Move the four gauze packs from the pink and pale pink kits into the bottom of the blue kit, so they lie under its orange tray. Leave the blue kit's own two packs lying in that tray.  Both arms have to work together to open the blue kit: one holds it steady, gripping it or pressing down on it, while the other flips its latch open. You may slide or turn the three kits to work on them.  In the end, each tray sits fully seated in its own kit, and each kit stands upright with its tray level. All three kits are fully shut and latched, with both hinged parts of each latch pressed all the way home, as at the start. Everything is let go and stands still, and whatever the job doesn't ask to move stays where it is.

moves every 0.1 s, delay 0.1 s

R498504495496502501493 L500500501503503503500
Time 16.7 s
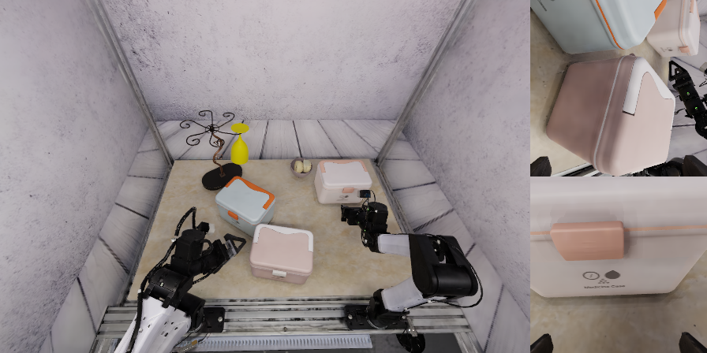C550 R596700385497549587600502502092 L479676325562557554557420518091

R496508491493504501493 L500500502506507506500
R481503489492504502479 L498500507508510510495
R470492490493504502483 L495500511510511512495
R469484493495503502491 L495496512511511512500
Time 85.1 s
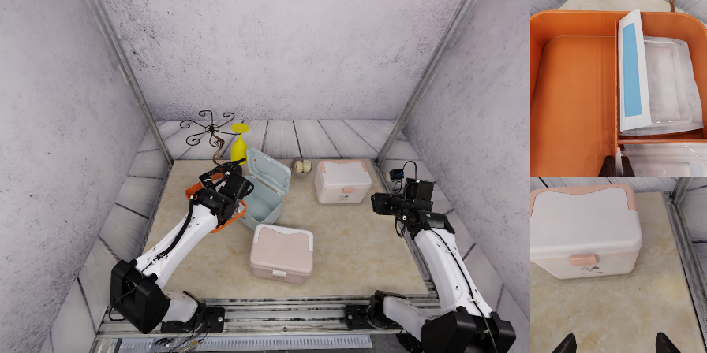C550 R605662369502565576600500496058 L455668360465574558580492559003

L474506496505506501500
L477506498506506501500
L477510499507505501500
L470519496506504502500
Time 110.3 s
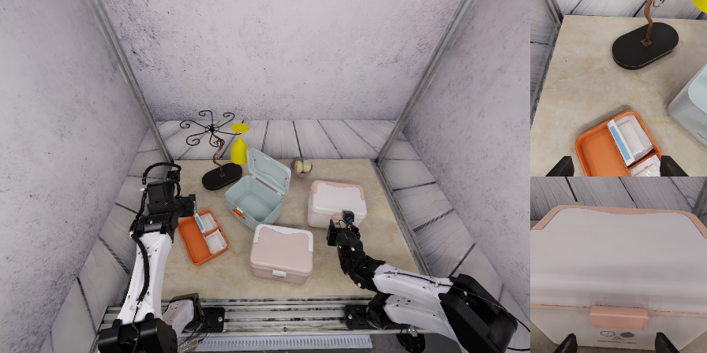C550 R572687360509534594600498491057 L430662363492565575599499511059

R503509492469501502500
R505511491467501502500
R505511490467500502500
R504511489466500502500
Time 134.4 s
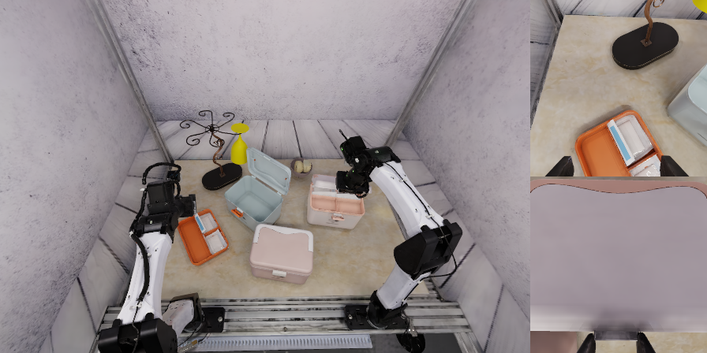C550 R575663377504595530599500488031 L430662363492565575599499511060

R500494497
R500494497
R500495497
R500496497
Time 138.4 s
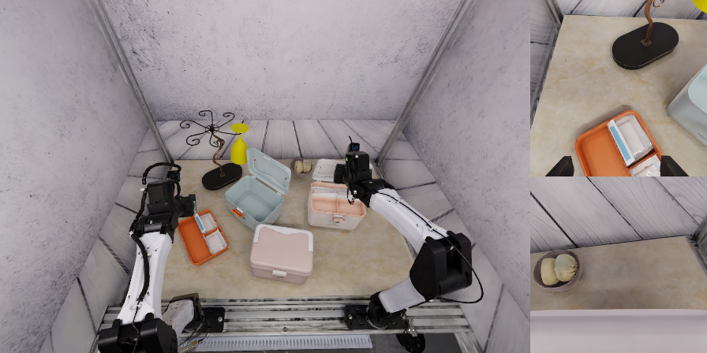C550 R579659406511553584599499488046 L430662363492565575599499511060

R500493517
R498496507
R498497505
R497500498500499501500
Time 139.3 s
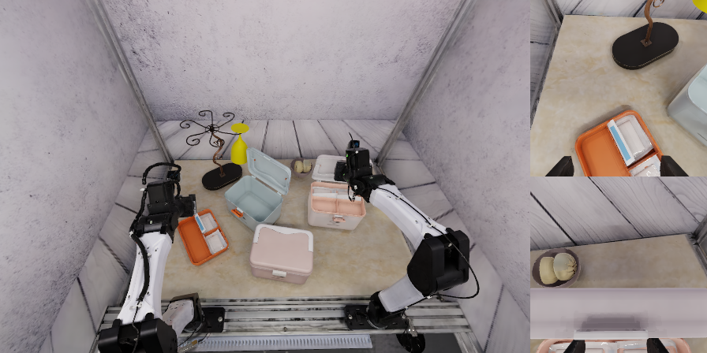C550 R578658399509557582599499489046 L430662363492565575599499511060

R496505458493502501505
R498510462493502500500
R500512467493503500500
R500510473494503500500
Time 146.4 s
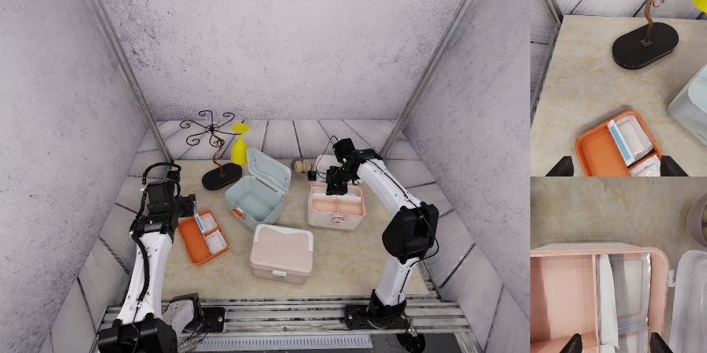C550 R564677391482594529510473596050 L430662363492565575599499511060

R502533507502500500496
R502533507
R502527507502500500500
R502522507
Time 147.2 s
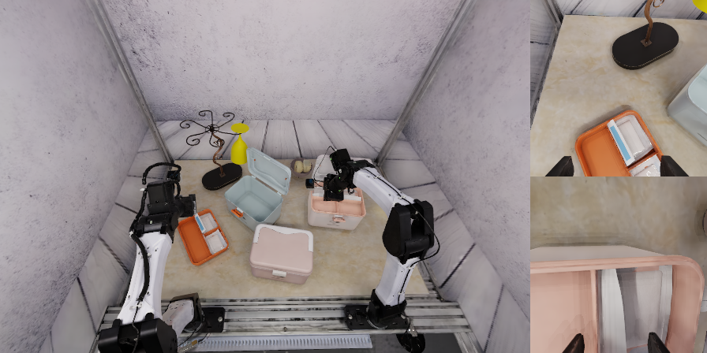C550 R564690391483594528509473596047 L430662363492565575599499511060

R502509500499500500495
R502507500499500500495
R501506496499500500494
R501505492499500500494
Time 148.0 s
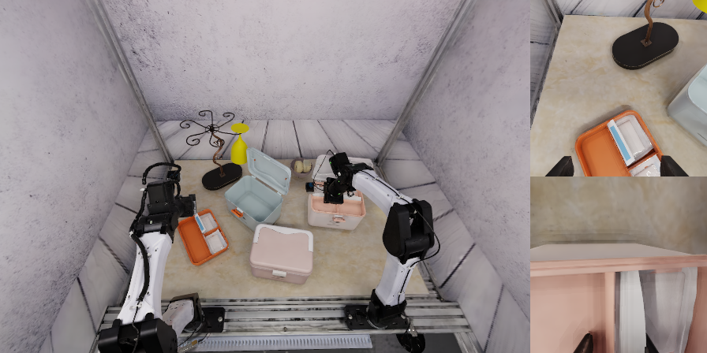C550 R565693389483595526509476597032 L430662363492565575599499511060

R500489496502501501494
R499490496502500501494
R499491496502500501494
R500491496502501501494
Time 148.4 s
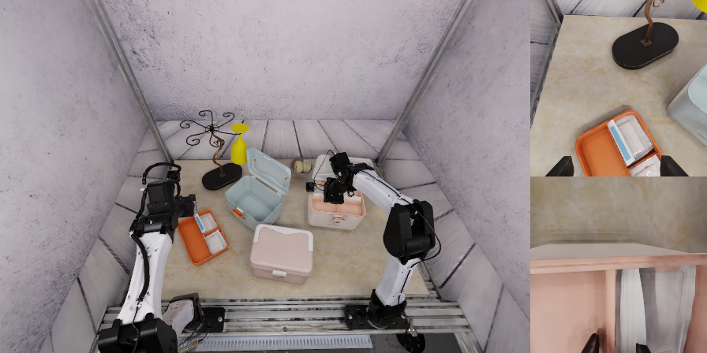C550 R565693389483595526509475596024 L430662363492565575599499511060

R500491496501500500494
R500491496501500500494
R500491496501501500494
R500493496500501500494
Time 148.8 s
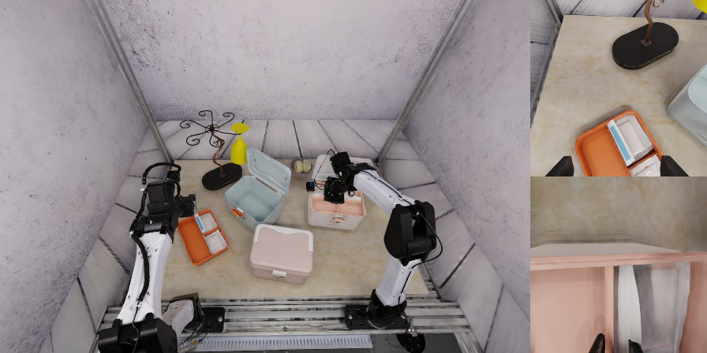C550 R565691389483595528509474596015 L430662363492565575599499511060

R500494497499501500494
R500496498499500500495
R500496499
R499494501
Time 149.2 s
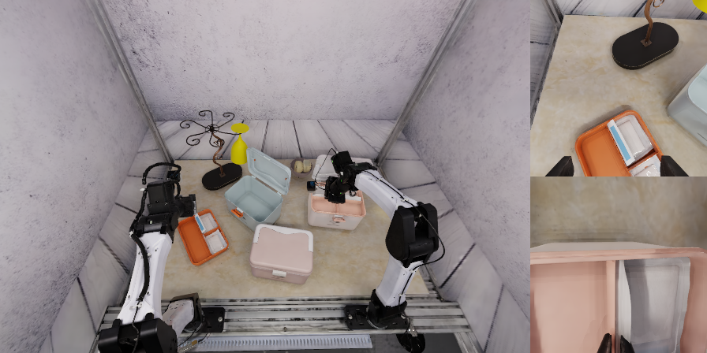C550 R565690388483595528510474596007 L430662363492565575599499511060

R499494501
R499495502
R499496502
R499496502
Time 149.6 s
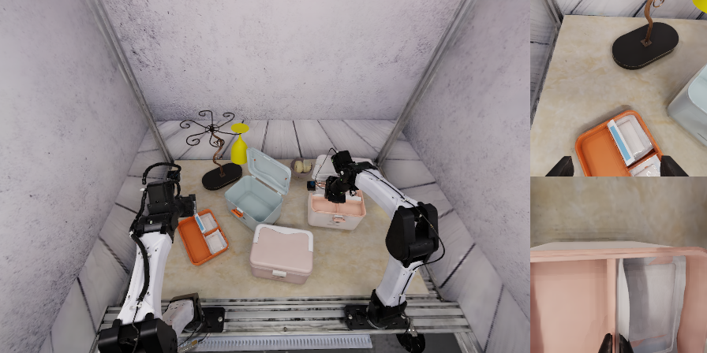C550 R565689388483595527510474596007 L430662363492565575599499511060

R499497502500500500495
R499497503500500500495
R499498501
hold
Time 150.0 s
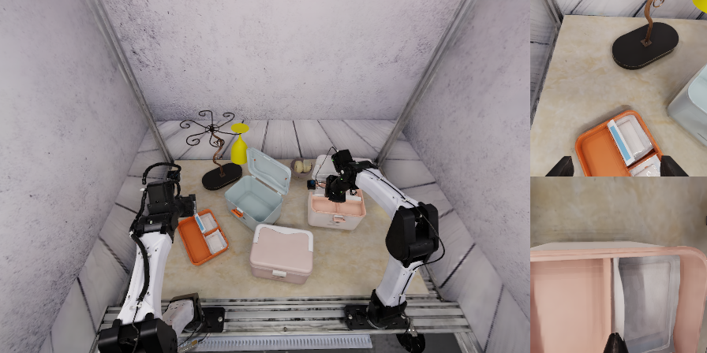C550 R565687388483594528510473596001 L430662363492565575599499511060

R500503500
R499503501
R499503501
R499503501
R499503501
R499503501
R499503501
R500502501
R500502501
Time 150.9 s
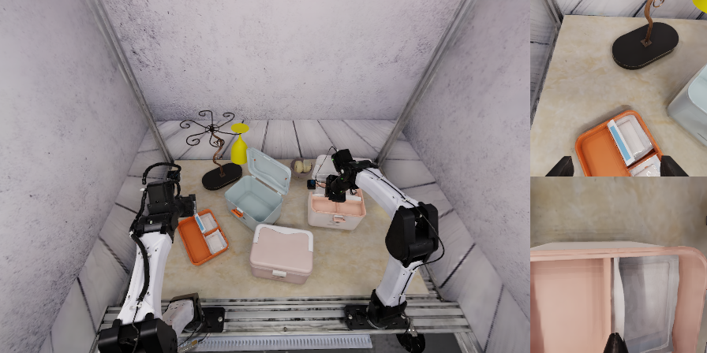C550 R565688388483595527509474596001 L430662363492565575599499511060

hold
hold
R500496497498500500500
R501492493496500499500
R500474501498500500500
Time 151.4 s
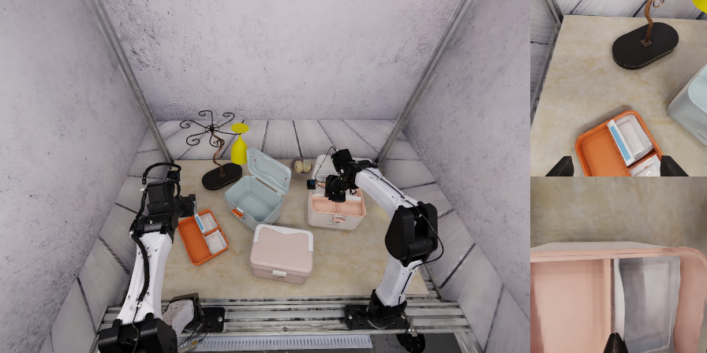C550 R565686389483595527509475596001 L430662363492565575599499511060

R499459508501500500500
R499468506
R501486497
R503505488495500499500
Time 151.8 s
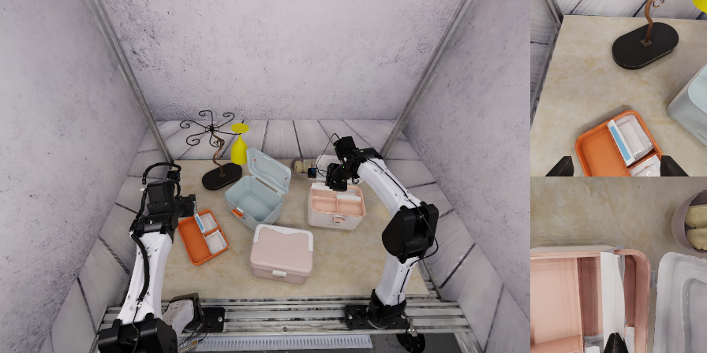C550 R564675393482593532510469595001 L430662363492565575599499511060

R502507489495500499500
R502507492496500499500
R502506492496500499500
R501506494497500499500
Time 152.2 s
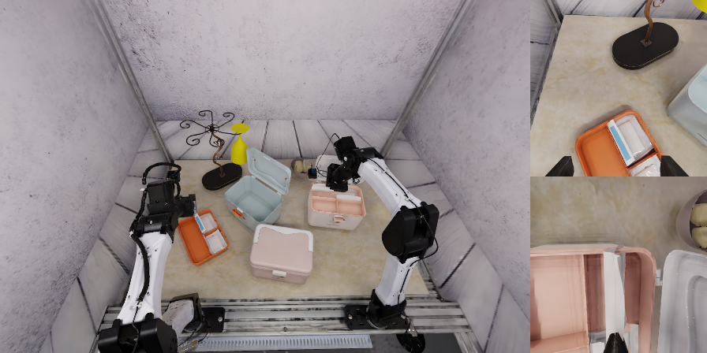C550 R564676392482594529510472595001 L430662363492565575599499511060

R501504496
R501502498
hold
hold
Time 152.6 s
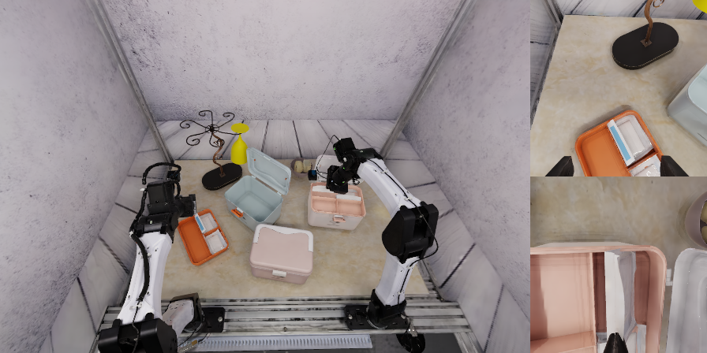C550 R564677390483595527510474596001 L430662363492565575599499511060

hold
R503488488497501499500
R506476476493501499500
R501458475495505502500
R494442479499508505500
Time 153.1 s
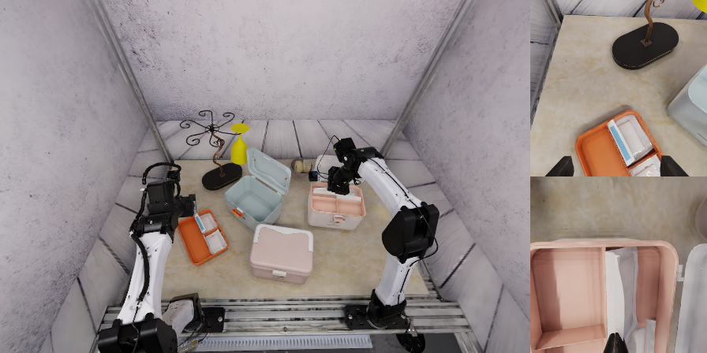C550 R565673387484596523511479597001 L430662363492565575599499511060

R479449481500511509500
R468461480499512512500
R463473480497513514500
R461473481498514515500
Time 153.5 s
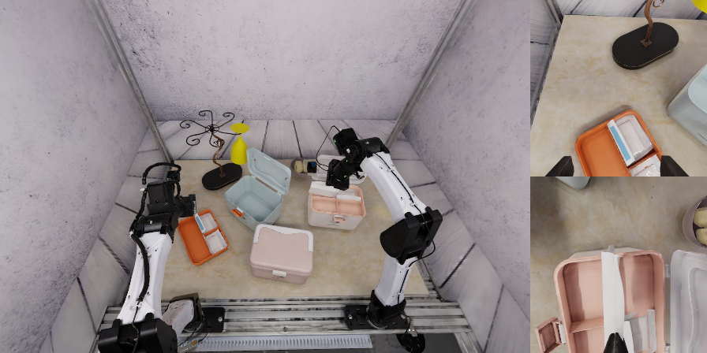C550 R555663381478595522523483596001 L430662363492565575599499511060

R461468485500514516500
R460466485501514516500
R458467488503514517500
R456470490504514517500
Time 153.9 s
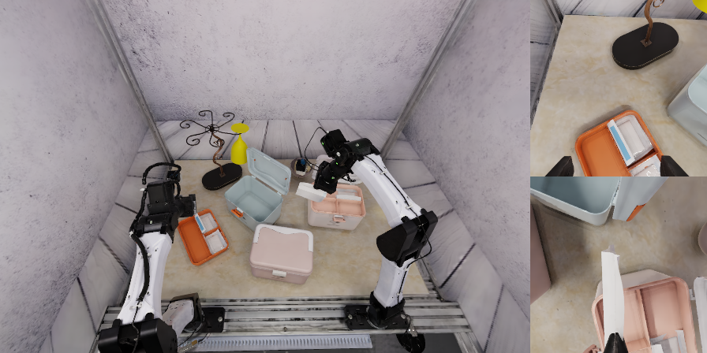C550 R544659376471593520533490594001 L430662363492565575599499511060

R456472494506514518500
R456481499507514518500
R455487504509514518500
R453489509511513518500
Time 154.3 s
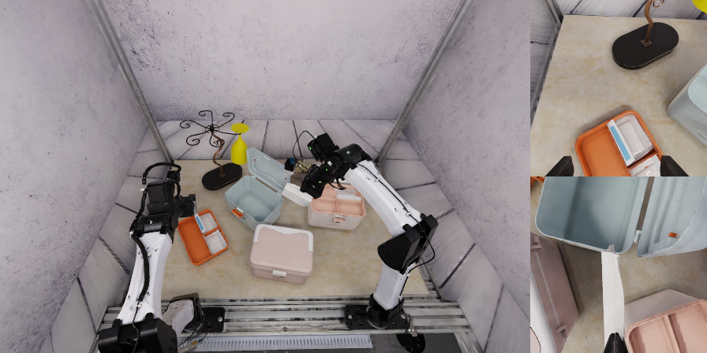C550 R531659371463590524544495589001 L430662363492565575599499511060

R453488513513513518500
R457485516514513518500
R464483518514513516500
R470479518514512515500
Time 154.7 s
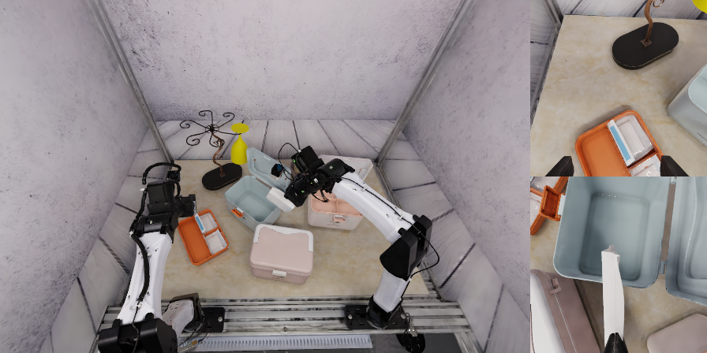C550 R517665369456585529552498585001 L430662363492565575599499511060

R477476518513510513500
R482477515512508511500
R485477514511507510500
R488479511510506508500
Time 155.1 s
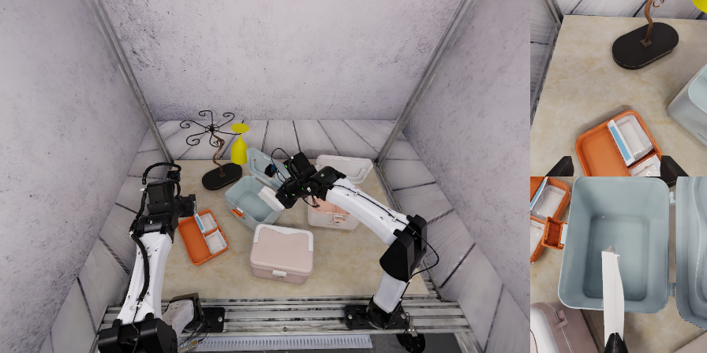C550 R511666370452581535558499582001 L430662363492565575599499511060

R489480510510505508500
R490480510510504507500
R491481509509504507500
R490479509509504507500
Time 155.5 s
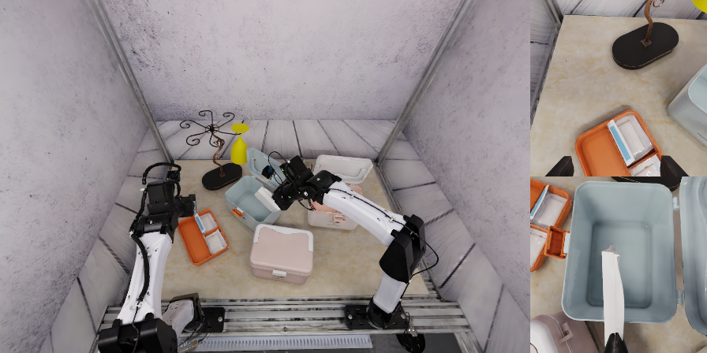C550 R508667370451579536559500581001 L430662363492565575599499511060

R492479509509504507500
R494479510509503506500
R497479510508503505500
R498477510508503505500
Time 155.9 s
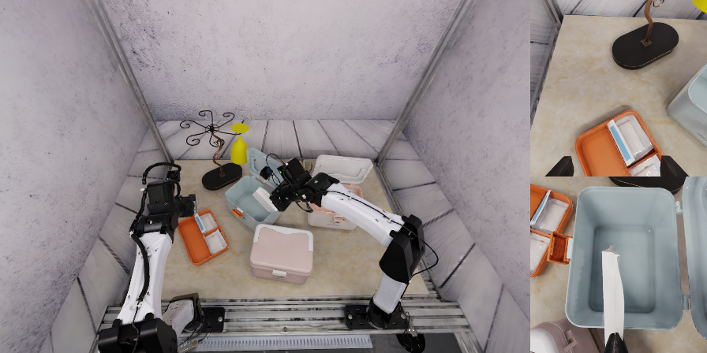C550 R506667370450578537560500580001 L430662363492565575599499511060

R498477510508502505500
R498477510508502505500
R498479508508502504500
R499482506506501504500
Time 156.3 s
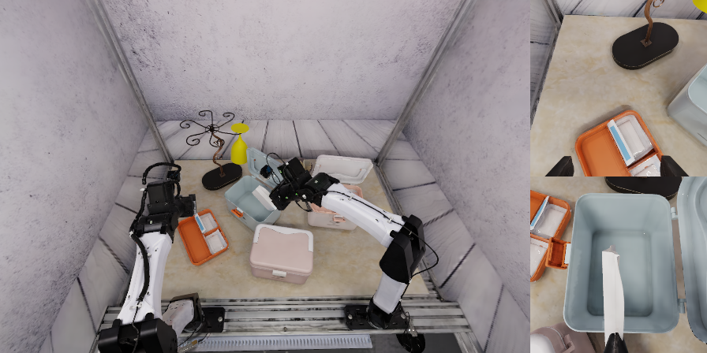C550 R506665371449576541561498579001 L430662363492565575599499511060

R500487504504501502500
R499494502
hold
hold
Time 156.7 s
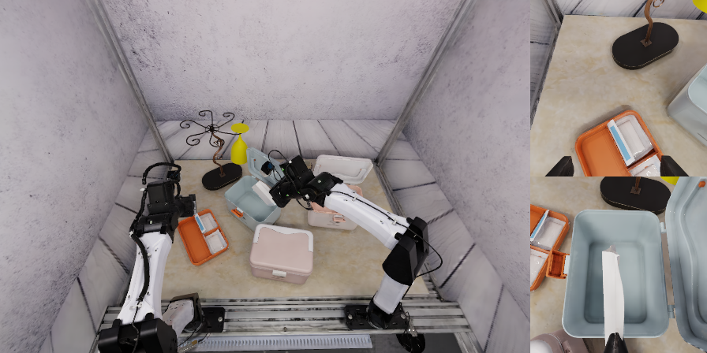C550 R506662372448573544562497578001 L430662363492565575599499511060

hold
R500502500
R500503499
R500504499
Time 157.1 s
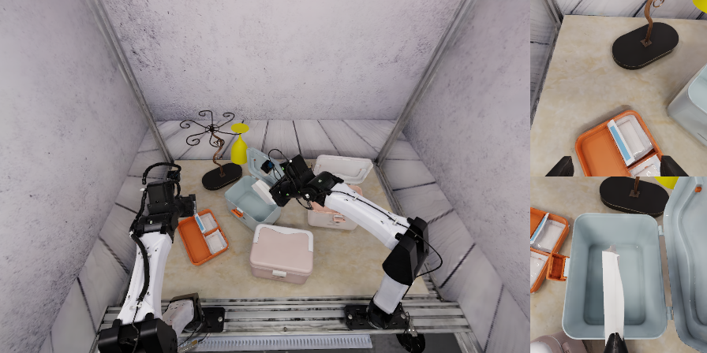C550 R506661373448572545562496578001 L430662363492565575599499511060

R500504499
R500504499
R500505499
R500505499
R500504499
R500504499
R500504500
R500503500
R500503500
R500503500
R497504504
R494505507
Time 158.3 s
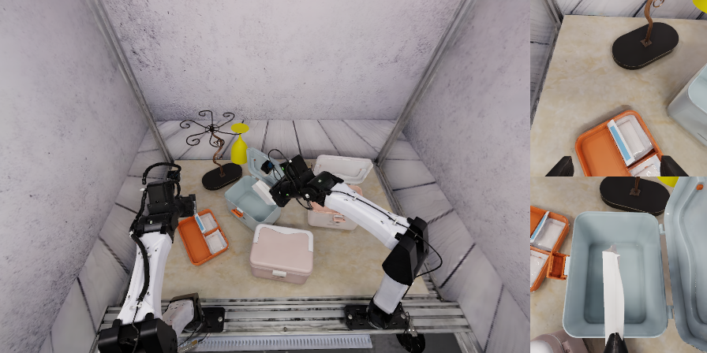C550 R506661372448573544562497578001 L430662363492565575599499511060

R485505518
R477504526
R477502527501500502500
R481511525
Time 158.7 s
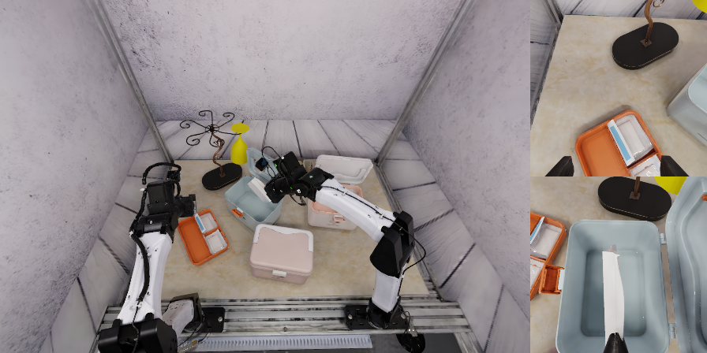C550 R499664380448573544562497578001 L430662363492565575599499511060

R483519524501500501500
R485517522
R486522522503500503500
R487524522503500503500
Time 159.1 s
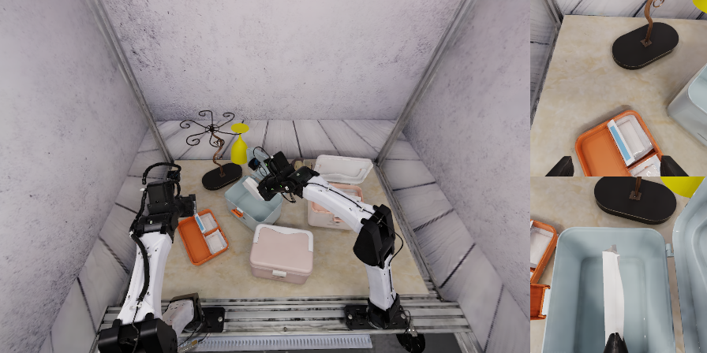C550 R494673384450575543562497578001 L430662363492565575599499511060

R488521521504499504500
R489530521503500503500
R489536521502500502500
R491531518
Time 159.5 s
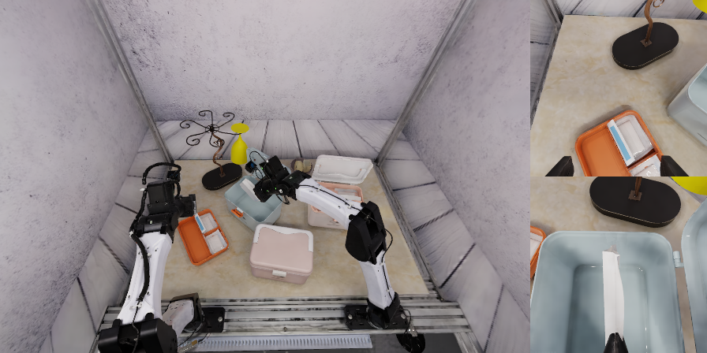C550 R490681389449574544562496578001 L430662363492565575599499511060

R492532513
R493531508502500503500
R493530503502500503500
R492529501502500502500
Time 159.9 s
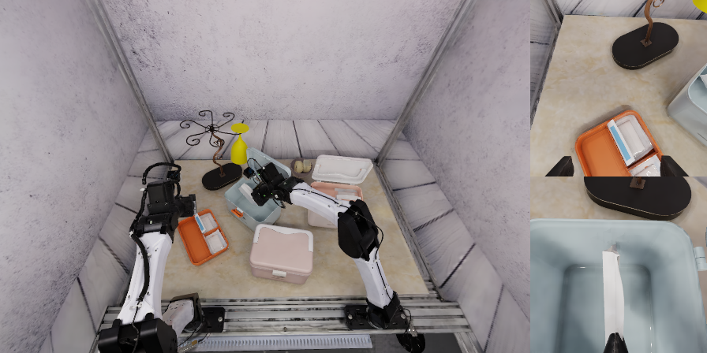C550 R488693391449574544562496578001 L430662363492565575599499511060

R493521501502500502500
R492515499502500503500
R492512498502500503500
R493512497
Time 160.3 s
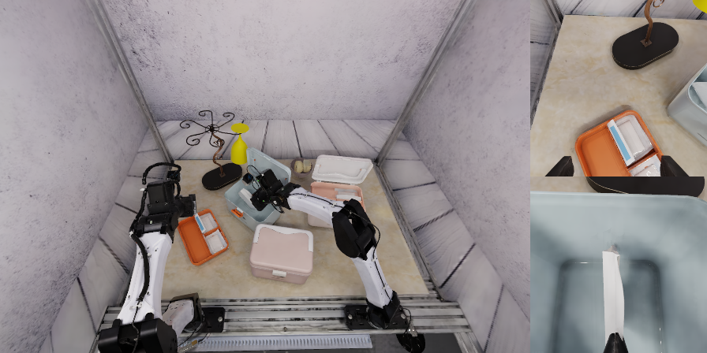C550 R487698390448574544562497579001 L430662363492565575599499511060

R494512497
R497512499
R499513498
R500515498500501499500
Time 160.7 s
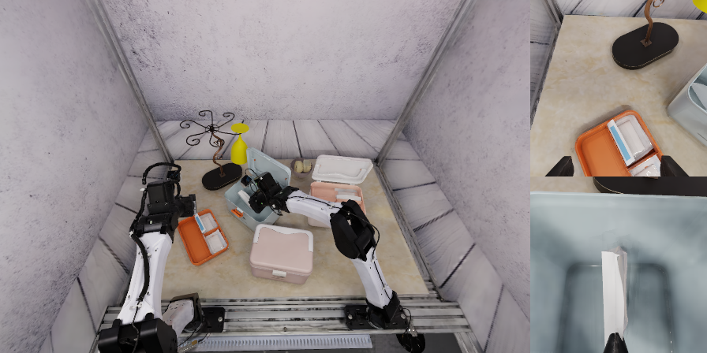C550 R485699389446572544561497579001 L430662363492565575599499511060

R500517497
R501518496499501498500
R502518497
R503514498
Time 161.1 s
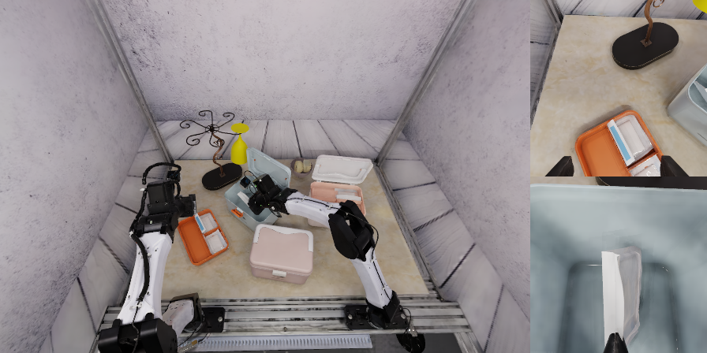C550 R484701388447573544561497579001 L430662363492565575599499511060

R502510500
R502507500500501500530
R501506501500501500530
R501506500500501500519
